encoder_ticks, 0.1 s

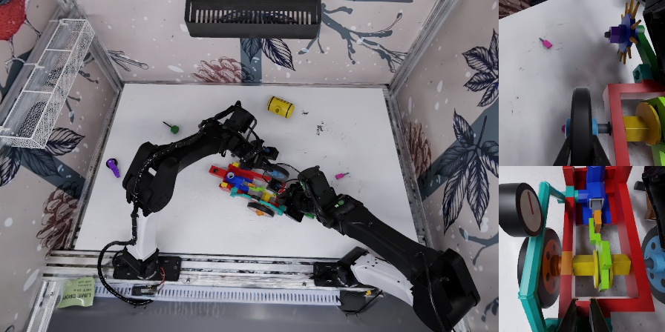R joints 37 62 31 -20 -16 -27, 202 -96 89, 33 59 -74, 92 -38 10, 12. L joints -35 120 89 -34 49 70, 313 -67 94, -20 -77 -61, -92 36 -16, 16. Camera -100 -22 908, 45 3 -89, 4 -100 -1
2470,2757,2399,1825,1871,1735,12,1654,3417,3065,1657,2606,2843,16

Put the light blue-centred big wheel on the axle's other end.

2466,2756,2400,1831,1890,1753,0,1648,3411,3049,1620,2614,2832,0
